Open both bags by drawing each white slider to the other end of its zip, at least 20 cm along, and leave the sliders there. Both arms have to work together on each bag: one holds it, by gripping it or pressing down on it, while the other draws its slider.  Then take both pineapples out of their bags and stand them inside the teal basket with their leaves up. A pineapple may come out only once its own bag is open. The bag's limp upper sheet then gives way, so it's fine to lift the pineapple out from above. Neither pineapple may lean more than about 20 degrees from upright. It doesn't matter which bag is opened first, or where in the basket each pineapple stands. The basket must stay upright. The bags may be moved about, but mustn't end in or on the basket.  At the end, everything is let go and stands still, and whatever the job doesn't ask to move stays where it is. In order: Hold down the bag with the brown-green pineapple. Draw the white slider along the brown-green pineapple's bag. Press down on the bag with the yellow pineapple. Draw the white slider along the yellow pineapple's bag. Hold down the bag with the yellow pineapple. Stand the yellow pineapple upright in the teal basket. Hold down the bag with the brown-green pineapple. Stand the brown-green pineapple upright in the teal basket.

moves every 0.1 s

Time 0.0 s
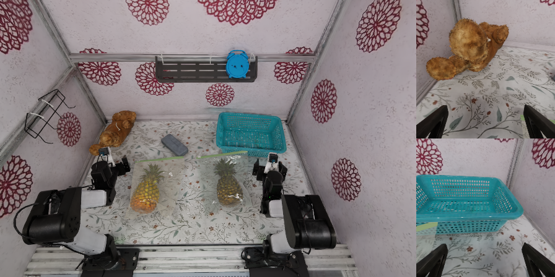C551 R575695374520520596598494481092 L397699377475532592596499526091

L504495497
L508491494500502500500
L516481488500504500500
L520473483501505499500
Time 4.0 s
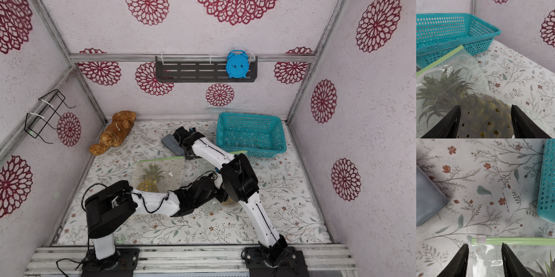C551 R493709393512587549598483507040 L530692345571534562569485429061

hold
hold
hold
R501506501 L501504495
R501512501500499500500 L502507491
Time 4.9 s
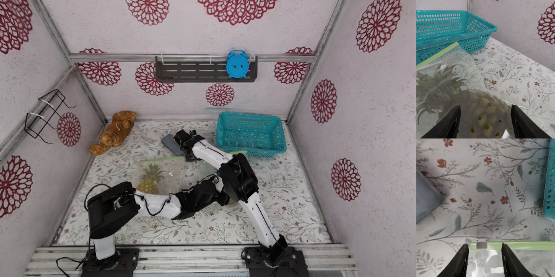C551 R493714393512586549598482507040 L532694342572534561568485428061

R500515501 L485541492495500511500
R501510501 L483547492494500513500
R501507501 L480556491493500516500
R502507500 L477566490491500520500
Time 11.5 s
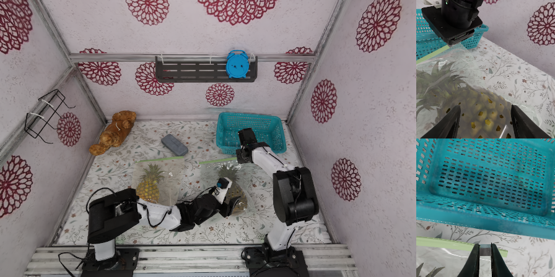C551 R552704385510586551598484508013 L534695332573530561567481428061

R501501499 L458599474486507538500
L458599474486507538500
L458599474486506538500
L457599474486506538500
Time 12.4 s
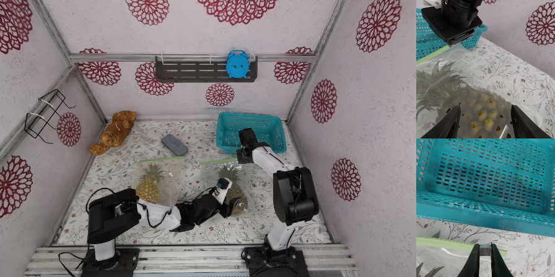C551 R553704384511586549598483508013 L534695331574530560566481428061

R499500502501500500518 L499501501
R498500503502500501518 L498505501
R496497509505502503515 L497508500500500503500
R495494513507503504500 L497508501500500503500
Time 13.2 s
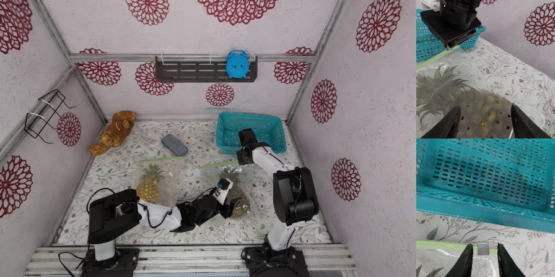C551 R553705383512587547598482509029 L535695331575529560566481427061

R497475499503501502500 L494486501499499503500
R496465496 L492480502499499503500
R492460494503498502500 L483478506498498502500
R487460492504497503500 L477476511497496501500
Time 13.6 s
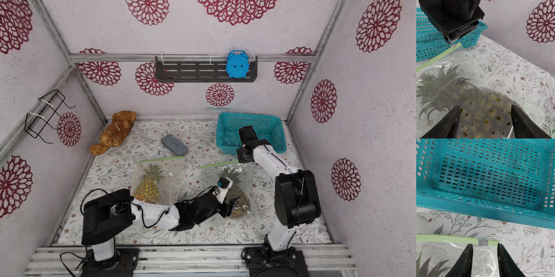C551 R552699382511587549598483508029 L532693331573533560567482428061

R479469488503495504500 L465479517495494501500
R472478484503493505500 L455486518493493503500
R461484482504490507506 L443493520490492505500
R453487479505489509506 L435497521487492506500
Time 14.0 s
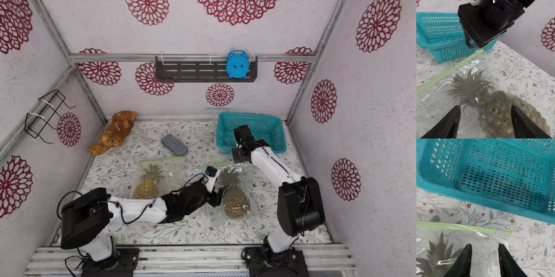C551 R543693378503585552598486516033 L519686340566537566575480437061

R444491475505487511507 L427498524485491507500
R436490475506485513500 L422500524484491507500
R429489475508484515506 L420503523483491508500
R425487475509483516500 L420507520481491508500
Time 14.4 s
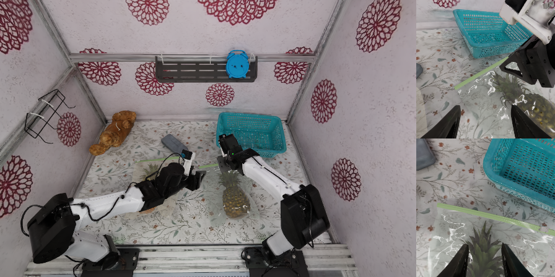C551 R525693370489584554595494530040 L498682351555545570583477450061

R422485475510483517506 L421512518480491509500
R421484475510483518500 L422512516480492509500
R421483476510483518506 L425510517481492507493
R421482476510483519500 L427507518482493506493
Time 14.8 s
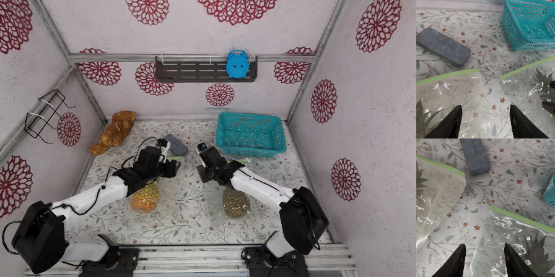C551 R497691358464576554586505551048 L467685363536564568593477473056

R420482477510483519507 L429510517483493506491
R420486476509482518505 L431515517482494506495
R420491476508482517506 L434524517481494507491
R420491475508482517500 L435527516480494506494
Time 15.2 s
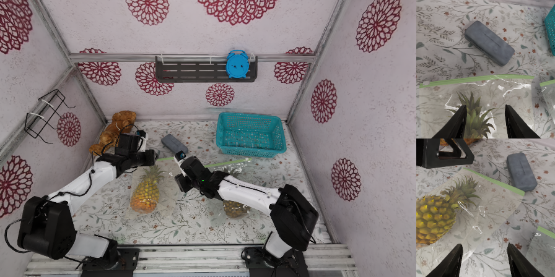C551 R476689349445566551575511566054 L444688373523574563597479489046

R421488477508484516505 L442526514483495505493
R422484479508486516500 L447524513485496504500
R428482483507490515500 L459525509489498503495
R435484486506494513500 L467526507492500501500
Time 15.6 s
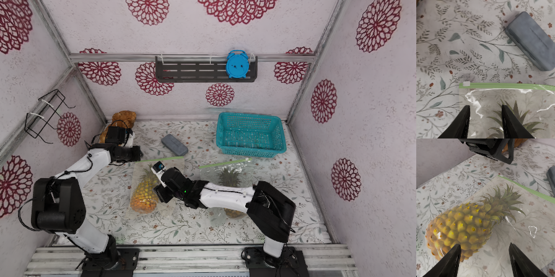C551 R452691338430558543560515578059 L422698380511585551599485504038

R447489490505498510500 L478527503495502500500
R456493493504500507500 L484526504498503499500
R468494497503502506500 L491520505500504499500
R476493500502502505500 L494518503501504498500
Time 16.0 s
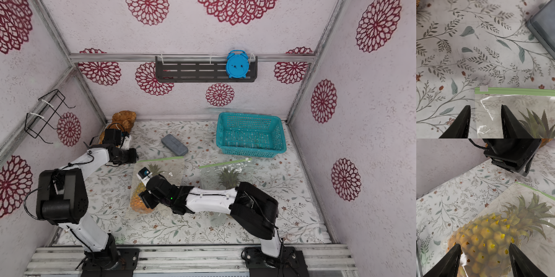C551 R440693334427554542558516580059 L416706382510587548599486505037

R485491502502502504500 L499512500500503498500
R489489504502502504500 L501507498500503498500
R492490504502501504500 L503504497500503498500
R493491503502501503500 L503503496500502498500
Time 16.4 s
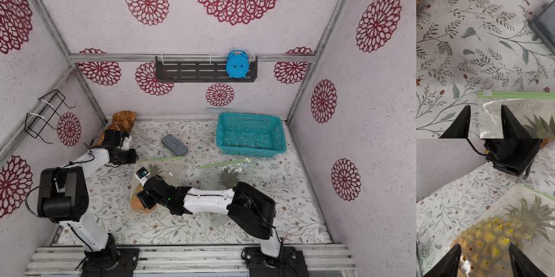C551 R438692334427553543558516579059 L415707383510586549599486504037

R493492503502501503500 L503504495499502497500
R493492503502501503500 L503504494499502497500
R493493502502500503500 L503503495499502498500
R496495501 L502501496
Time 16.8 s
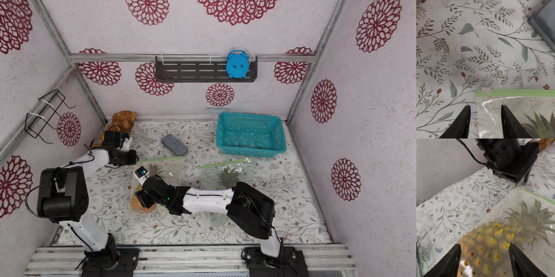C551 R437691335426552544559516579059 L416709382512587548599485503037

R498497501 L501499499
R499499500
hold
hold
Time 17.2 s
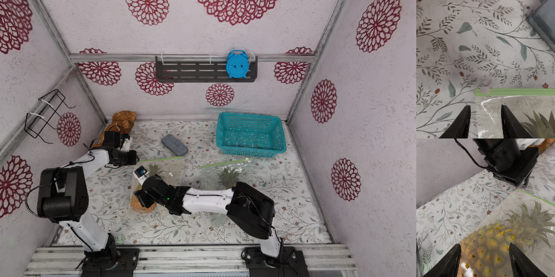C551 R436690335426550544558517579059 L416709382513587548599484502037

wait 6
R503506502 L501502504
R506512504 L503506508
R510521502498500496500 L504511513
R515532500497500492500 L505517516
R517540497495499489500 L504521515
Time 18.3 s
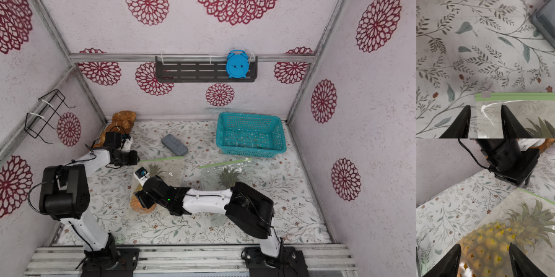C551 R437693335426551544558517579059 L416712383513587547599484502037

R520545495494499487500 L503518513
R522547494494499486500 L503514511
R526554493493499484500 L503513509
R530563491491499480500 L503513505
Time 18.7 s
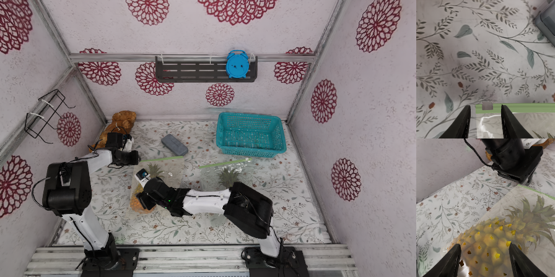C551 R437694334426551543558517580059 L416714386513586549599484501037

R534572490490500477500 L503513502
R539580489489500474500 L503512500
R543588488488500471500 L503511500
R546592487488500469500 L503512500
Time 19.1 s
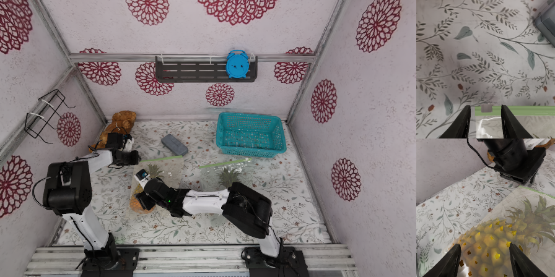C551 R436695334424549543557518580059 L416715387513585550599484501037

R549596486487500467500 L503512499
R550596485487500467500 L503510499
R551595485487500466500 L501506499
R551595485487500466500
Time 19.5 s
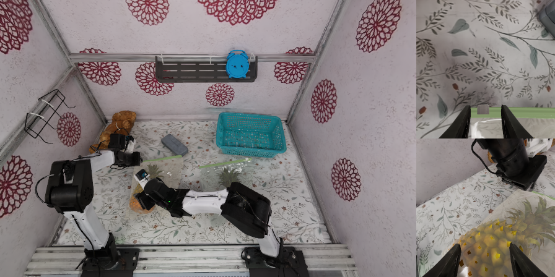C551 R435695334424549543557518580059 L417717386514587548599484501037

R551595485487500466500
R551595485487500466500
R551595485487500466500
R552595485487500466500
R552595485487500466500
R552595485487500466500 L500505499
R552595485487500466500 L500509498
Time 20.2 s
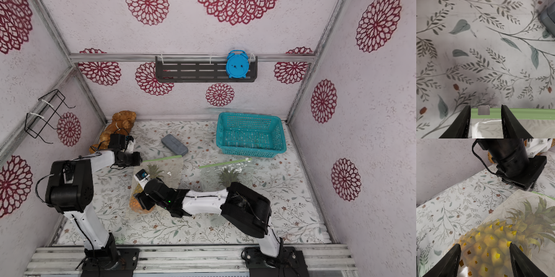C551 R435695335424548543557518580059 L417718386513587548599484502037

R552595485487500466500 L500508498
R552595485487500466500 L500504499
R552595485486500466500 L500502499
R552595485486500465500 L500501498
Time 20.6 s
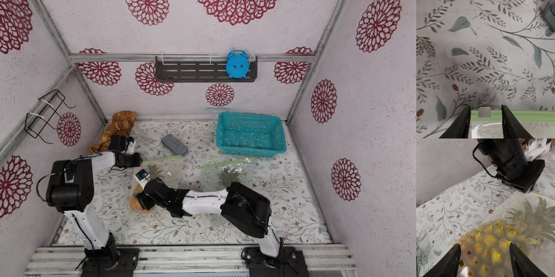C551 R435695335424548543557518580059 L417719386513586549599484502037

R552595485486500465500 L500501498
R552595485487500466500 L500501498
R552595485487500465500 L500501498
R552595485486500465500 L500501498
R552595485486500465500
R552595485486500466500
R552595485487500465500
R552595485486500465500
R552595485486500465500
R552595485486500465500
R552595485486500465500
R552595485486500466500
R552595485486500465500
R552595485486500465500 L500501499499500500462
R552595485487500465500 L500501499499500500462
R552595485486500465500 L500501499499500500486
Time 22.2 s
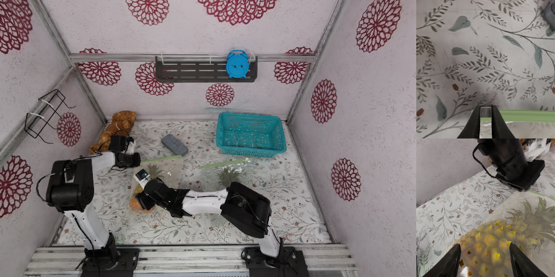C551 R435695334424548543557518580059 L417719386513586549599484502013

R552595485486500465500 L500501499499500500487
R552595485487500465500 L500501499499500500487
R552595485487500465500 L500501499499500500487
R552595485486500465500 L502498499
R552595485486500465500 L504496499
R552595485486500465500 L509495498
R552595485487500465500 L515493498
R552595485486500465500 L522490497
R552595485486500465500 L528487497
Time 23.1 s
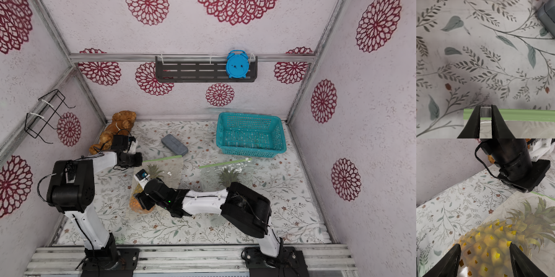C551 R435695335424548543557518580059 L420718386513586549599484502013

R552595485486500465500 L533485496
R552595485486500465500 L536484495
R552595485486500465500 L537483495
R552595485486500466500 L537483494
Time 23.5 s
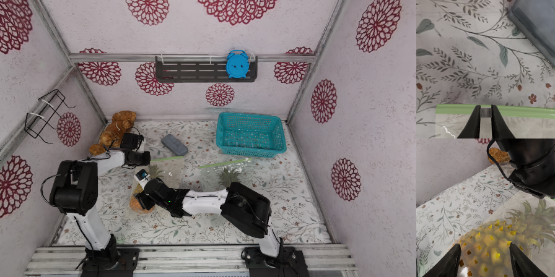C551 R435695335424548543557518580059 L431715386513586549599485500013

R552595485486500466500 L536482494
R552595484486500465500 L536482494
R552595484486500465500 L535482494499497499490
R552595484486500465500 L535482494500497498490
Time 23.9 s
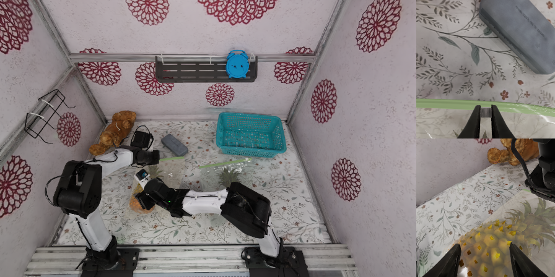C551 R435695335424548543557518580059 L443711385513587548599486499013

R551595484486500465500 L536482494500497498490
R552595484486500465500 L536482495500496498490
R551595484486500465500 L537481495500496498490
R551595484486500465500 L536482496500496498490
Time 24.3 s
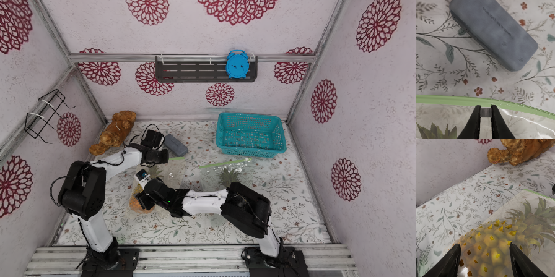C551 R435695335424548543557518580059 L455707383514586548599486497013

R552595485486500465500 L535483497499495498490
R552595485486500465500 L534484497499495498490
R552595485486500465500 L532484498499495498490
R552595484486500465500 L529485499500495499490
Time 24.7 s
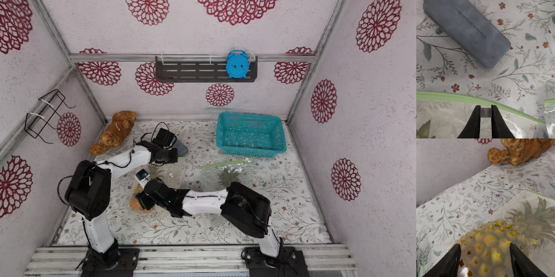C551 R435695335424548543557518580059 L466704382514587547599486498013

R552595484486500465500 L525487500500495499490
R552595484486500465500 L521488501501495499490
R552595484486500465500 L515490502501495499490
R552595484486500465500 L510491503501495499490
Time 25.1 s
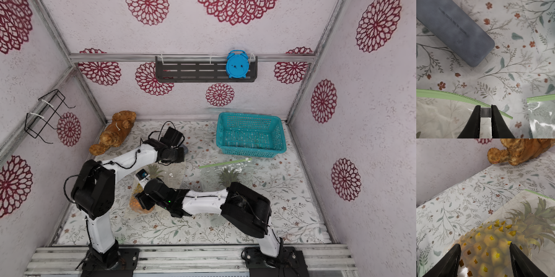C551 R435695335424548543557518580059 L472701381513587547599486498013

R552595484486500465500 L506493503501495499490
R552595484486500465500 L503494504501495499490
R552595484486500465500 L501495504501496499490
R551595484486500466500 L500495504501496499490
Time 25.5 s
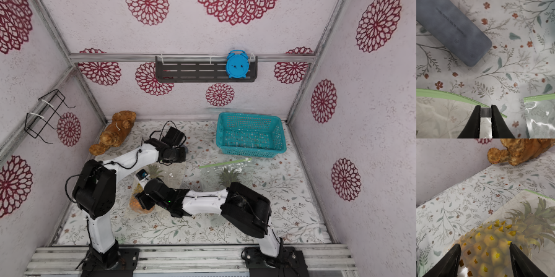C551 R435695335424548543557518580059 L473701381513587547599486498013

R552595484486500465500 L500495504501496499490
R552595484486500465500 L500495504501496499490
R552595484486500465500 L500495504501496499490
R552595485486500465500 L500496503501497499490
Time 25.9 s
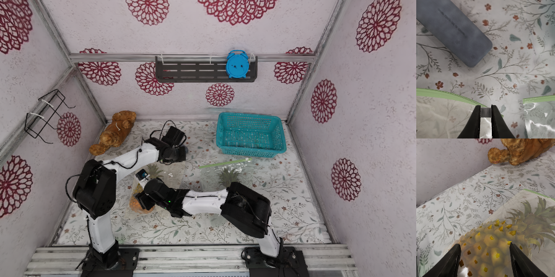C551 R435695335424548543557519580059 L473700381513587547599485500013

R552595485487500465500 L500497502
R552595485487500465500 L500498502
R552595485487500465500 L500498501
R552595485487501465500
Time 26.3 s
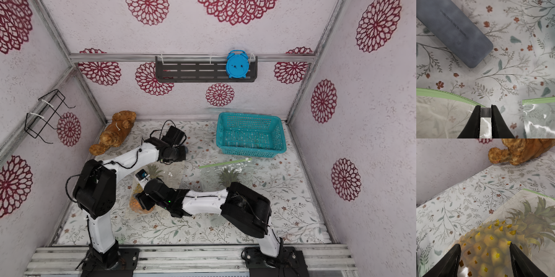C551 R435695334423548543556518580059 L473700381512587547599485502013

R552595485487501465500
R526548493493500483500
R501500501500500500500
R501502501 L501499501501500500517
R503505501 L501499501501500500517
R504506502 L501499501501501500514
